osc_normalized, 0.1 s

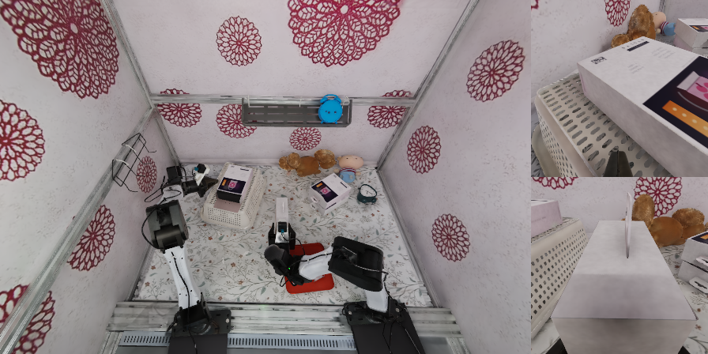R 312 0 107, 99 -8 -15, -8 -100 2, 59. L 548 291 133, 45 -85 -29, -88 -47 0, 0. Camera -119 87 937, 65 -3 -76, -5 -100 0

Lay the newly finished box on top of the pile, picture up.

[-0.001, 0.000, 0.002, -0.005, -0.003, 0.000, -0.02, 0.000, 0.000, 0.000, 0.000, 0.000, 0.000, 0.99]
